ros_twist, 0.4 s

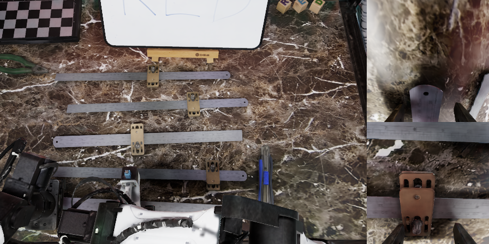R 101 77 23, 26 -6 -96, 1 -100 7, 53. L 137 257 20, 21 -7 -98, 98 -2 21, 55. Camera 3 -14 839, 38 -2 -93, -1 -100 2

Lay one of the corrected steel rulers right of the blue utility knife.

right_twist: {linear: {x: 0.014, y: 0.009, z: 0.042}, angular: {x: 0.13, y: 0.05, z: -0.02}}
right_gripper: {position: 0.054}
left_twist: {linear: {x: -0.001, y: -0.001, z: 0.051}, angular: {x: 0.01, y: 0.02, z: 0.00}}
left_gripper: {position: 0.056}
